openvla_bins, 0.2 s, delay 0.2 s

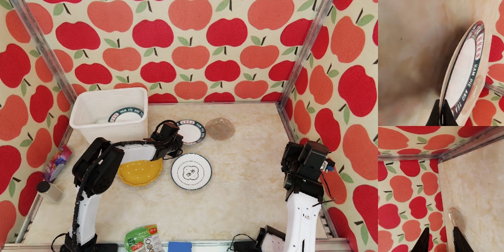R 361 79 763, 21 -36 91, -10 92 39, 32. L -40 79 1015, 37 -3 93, 32 -93 -16, 6. Camera 858, -1 -64 -76

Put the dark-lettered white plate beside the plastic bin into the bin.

128 128 128 128 128 128 89 126 117 114 139 133 124 1
